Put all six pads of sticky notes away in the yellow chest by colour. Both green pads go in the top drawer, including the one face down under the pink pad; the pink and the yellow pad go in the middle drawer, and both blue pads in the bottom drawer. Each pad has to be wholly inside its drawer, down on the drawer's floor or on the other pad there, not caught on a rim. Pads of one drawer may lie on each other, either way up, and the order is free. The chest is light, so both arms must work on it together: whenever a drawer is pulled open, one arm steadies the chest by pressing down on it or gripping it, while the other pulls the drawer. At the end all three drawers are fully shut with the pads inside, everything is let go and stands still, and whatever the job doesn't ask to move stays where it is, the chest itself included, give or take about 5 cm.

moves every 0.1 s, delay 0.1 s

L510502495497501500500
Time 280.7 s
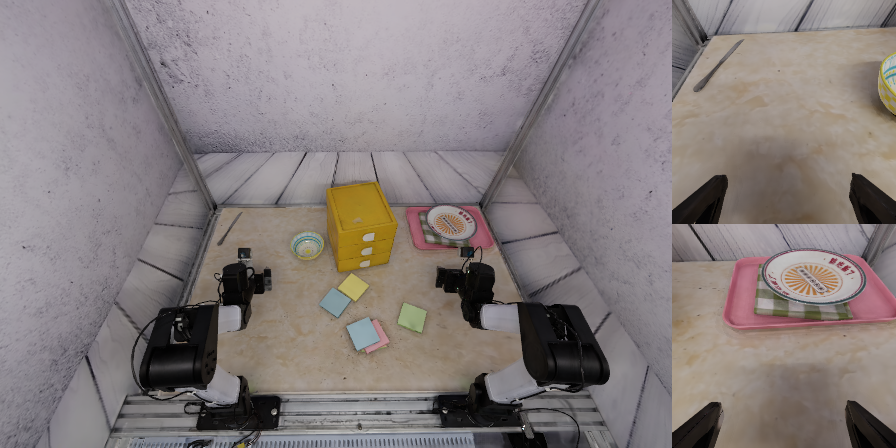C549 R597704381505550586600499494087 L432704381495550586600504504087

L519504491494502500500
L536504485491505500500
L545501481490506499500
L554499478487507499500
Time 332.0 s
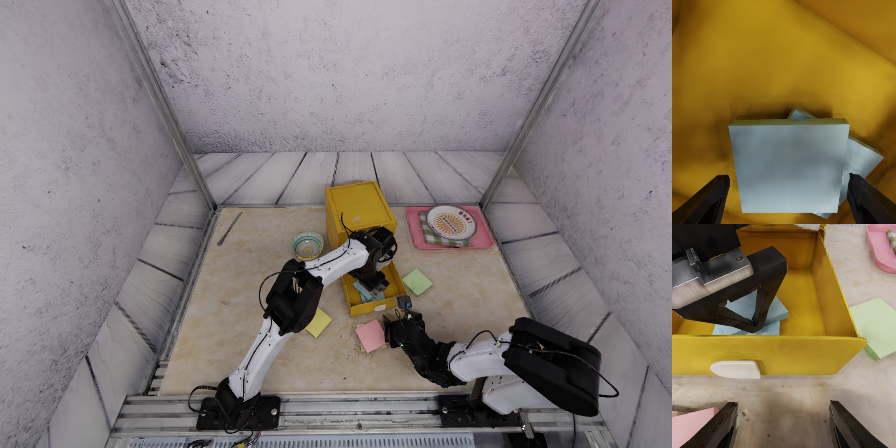C549 R545712345482552584598499522063 L526714371510599509567500426083

L500462500
R501501499 L500461499502498499500
R501502499 L498463495502497498500
R498497499500499499500 L496456491505493496500
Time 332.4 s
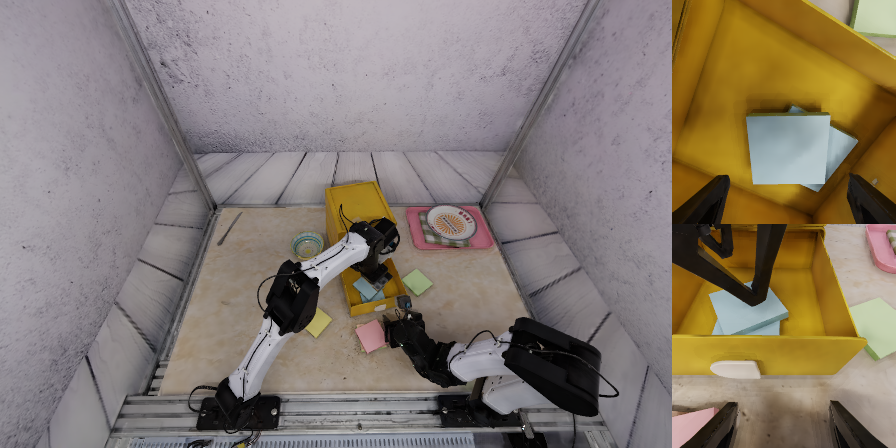C549 R545712345482552584598499522063 L527706372512599510567500426083

R494491499 L497438491509490492500
R486488499499498499500 L497414494516486486500
R480485500498498500500 L498399498522484482500
R476493500496499500500 L497396507526482479494
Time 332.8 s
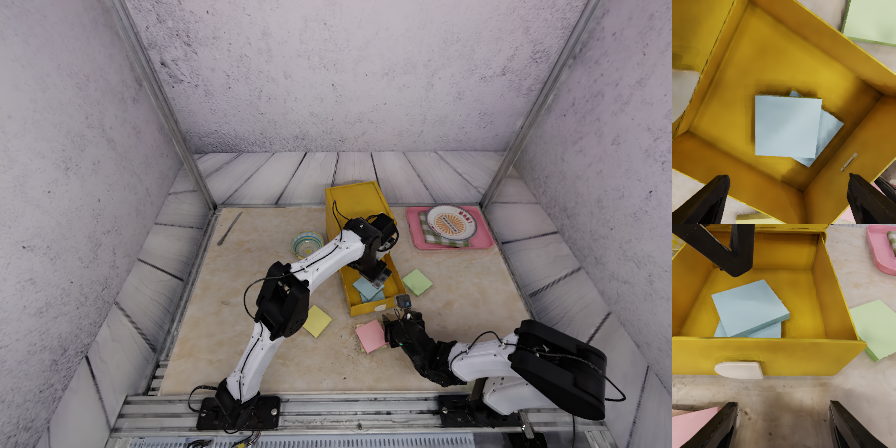C549 R544711345481552583597498523063 L525693369516597517573500432083

R477503500493501499500 L495399517528481479494
R482511501493502498500 L492413532528482480500
R486515503493503497500 L490425542527484482500
R491511508495502498500 L487439555527486483500
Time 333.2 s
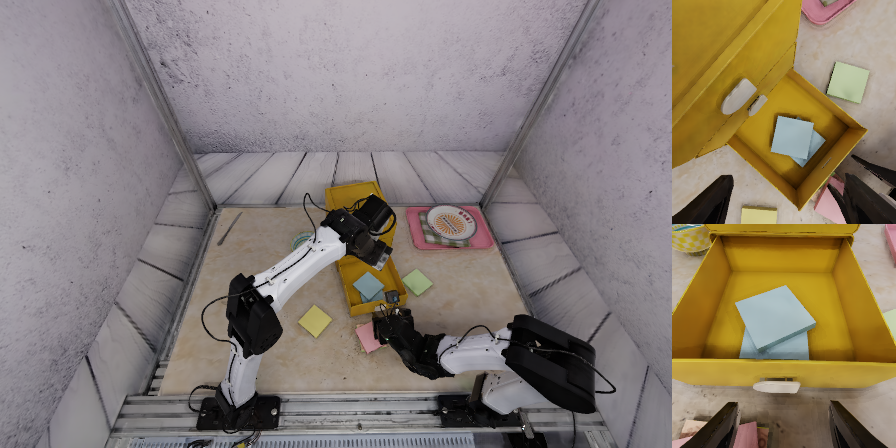C549 R537710346481556581597499524063 L525667373529586542582501443078

R491505514 L482445568527488484500
R489500524 L480454578526491485500
R487500533 L481458583526494486500
R484498540 L486472581522498488500
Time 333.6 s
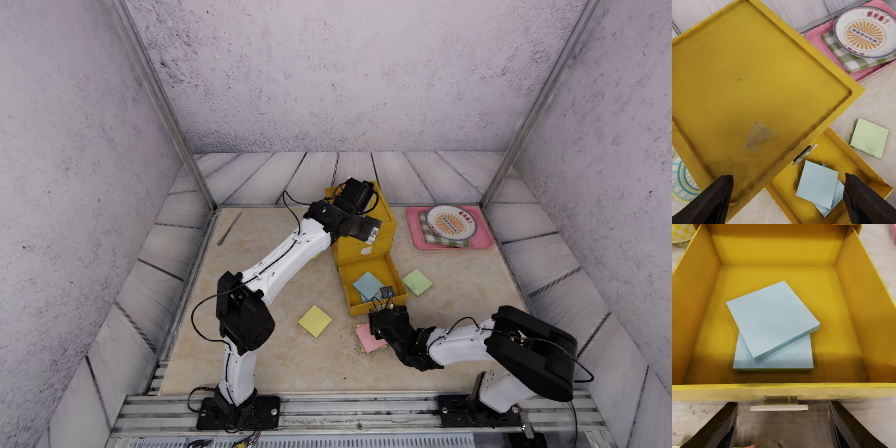C549 R535713351485559579598498520063 L518658393532572562589501454078

R482496543501497502500 L492485578518501491500
R481493543505496503500 L497488565515503492500
R481492542508496504500 L499485554514504493500
R480491547511496504500 L501479540513504494500
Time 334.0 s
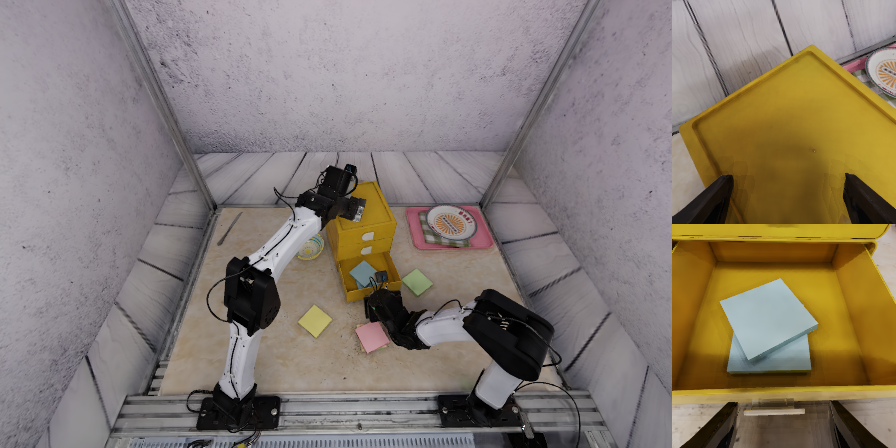C549 R533714364486559579598498520063 L511662416533563570590501457078

R478490554514497505500 L503475532512503494500
R477489557515497505500 L504474520510503495500
R478488556515497505500 L505476512509502496500
R480488547513497505500 L505477507508502497500
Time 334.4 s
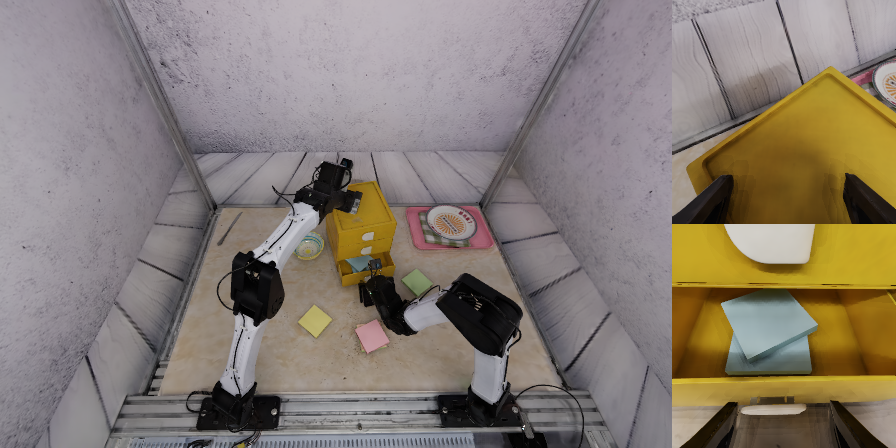C549 R529715379485552584598497520063 L510662424536559572590500456078

R483489540511497505500 L504478506507501497500
R485489531508497504500 L504479505507501497500
R486490526506497504500 L504479506507500497500
R488491517505497503500 L503481505506500497500
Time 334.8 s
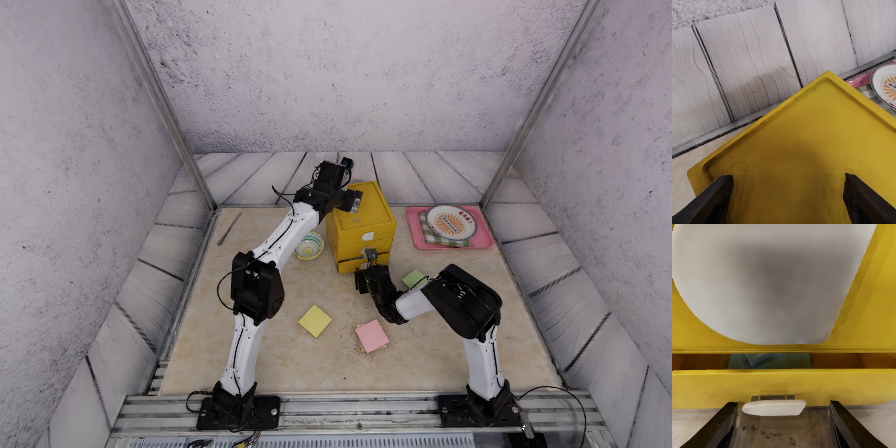C549 R527715390483545588598497520063 L510661425537557573589500455078

R490493511504498503500 L502485503505500498500
R492495506503498502500 L501492501
R492495506503498503500 L500497500
R494495499502499503500
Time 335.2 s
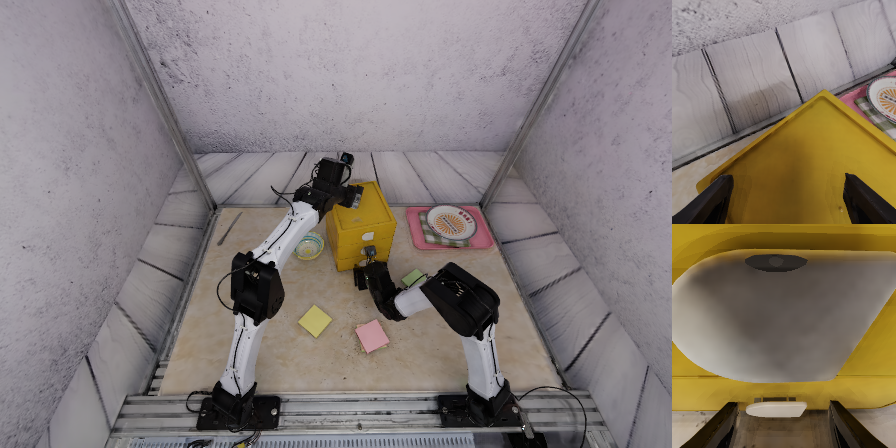C549 R526714392483543588598497521063 L511657427538553576589501455078

R496496492502499503500
R497493486501499502500
R500490483
R499480481499499501500
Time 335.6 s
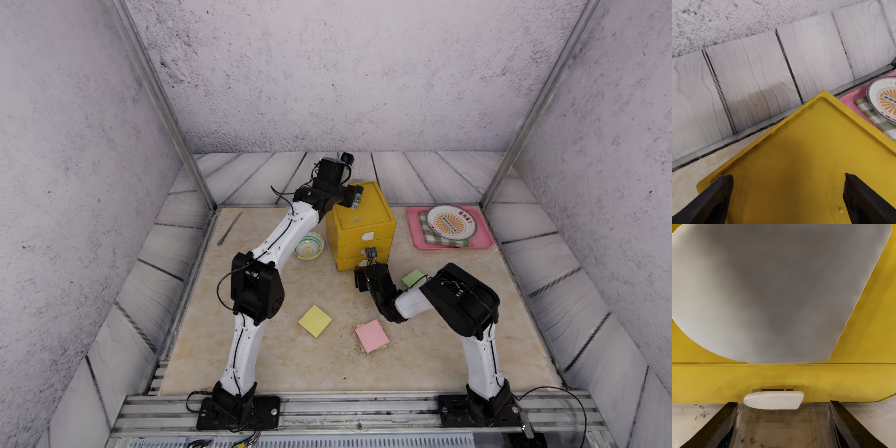C549 R527715390482544588598497521063 L511657427538553576589501455078

R499470482499499501500
R501464482498500501500
R504466480496501500500
R505471479495501499500
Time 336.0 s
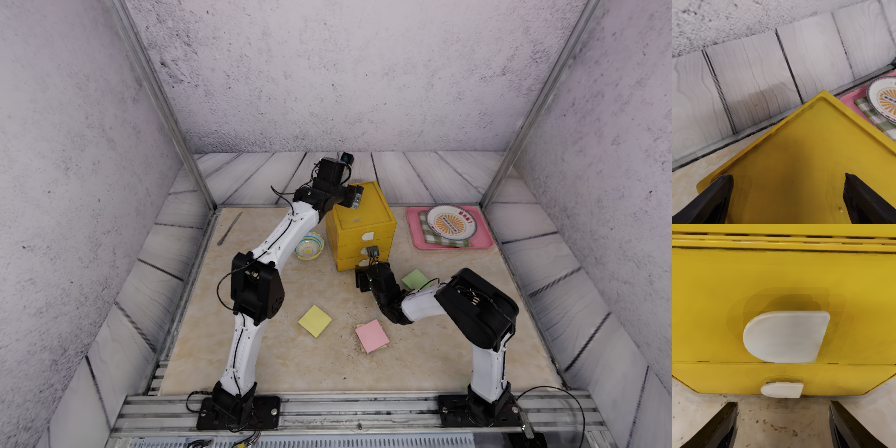C549 R526705387480542588597499523063 L511657427538553576589501455078

R505475478495501498500
R505483481495501498500
R505487484496502498500
R504495489497502498500
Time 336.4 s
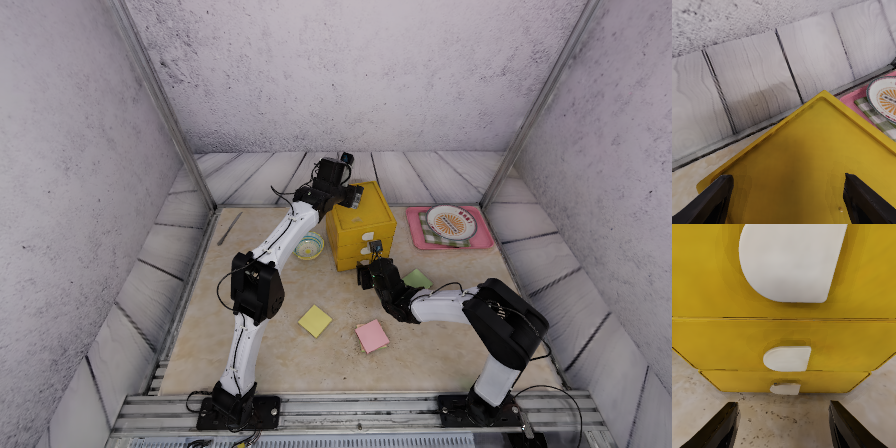C549 R526695382479543588597500523063 L511657427538553576589501455078

R503498492498501498500
R502499494
R501497495
R501497495
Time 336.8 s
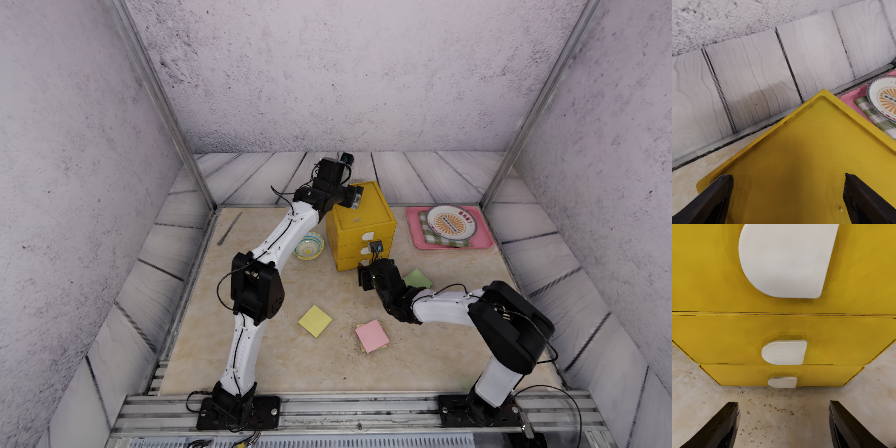C549 R527695381481545587597499522063 L511657426538553576589501455078

R501496495
R500496496
R500498496
R501501498
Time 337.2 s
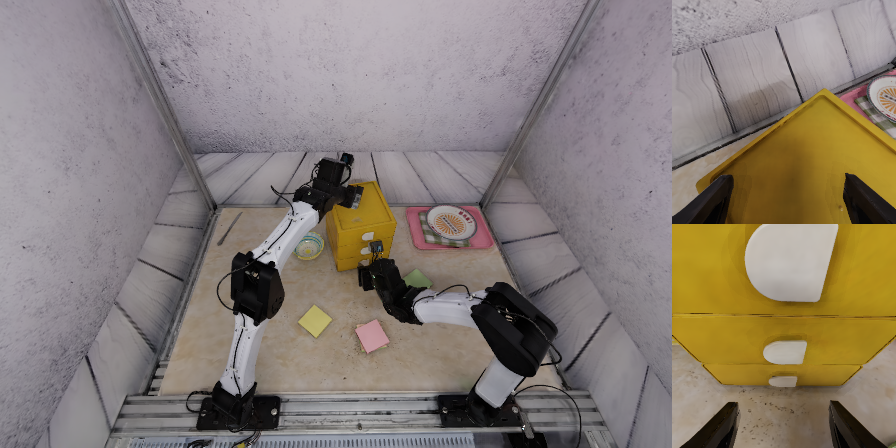C549 R527694380481545587597499522063 L511657426538553576589501455078

R501502499
hold
hold
hold
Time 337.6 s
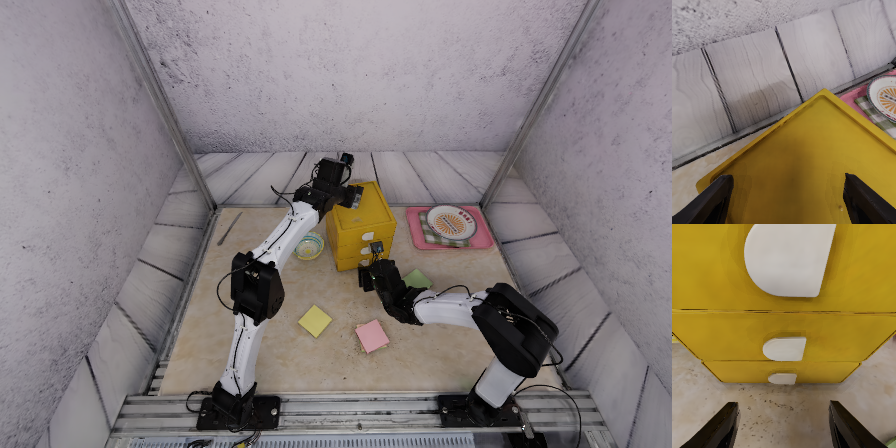C549 R527694380481546587598498522063 L511657426538553576589501455078

hold
R497499509502500501500 L500504500
R495498518503499501500 L501510501501500499500
R493498527505499502500 L501517501
R490499533505498502500 L501519501
R490500531504497501494 L501514502503500498500
R490499527503497501494 L501507503504500497500
